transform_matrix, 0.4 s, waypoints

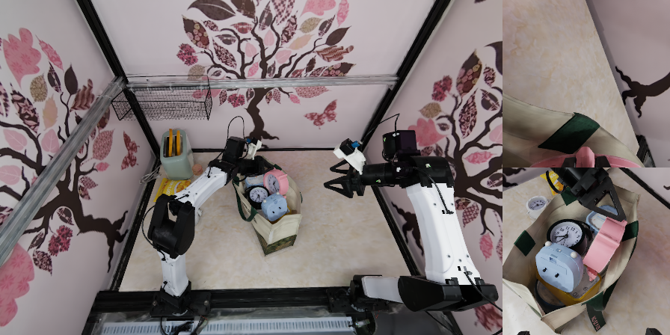R 267 -187 379, 38 73 -57, 86 -51 -7, 70. L 425 -22 236, 28 -85 -45, -39 -53 75, 12. Camera -116 60 891, 64 -1 -77, -2 -100 -1
right matrix: 0.344 0.859 0.380 0.267 0.465 -0.507 0.725 -0.187 0.815 -0.073 -0.574 0.379; gripper: 0.070
left matrix: 0.876 -0.393 0.279 0.425 0.032 -0.529 -0.848 -0.022 0.481 0.752 -0.451 0.236; gripper: 0.012

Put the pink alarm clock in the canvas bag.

right matrix: 0.344 0.859 0.380 0.267 0.465 -0.507 0.725 -0.187 0.816 -0.073 -0.574 0.379
left matrix: 0.841 -0.453 0.296 0.425 0.025 -0.514 -0.858 -0.024 0.541 0.729 -0.420 0.235; gripper: 0.000
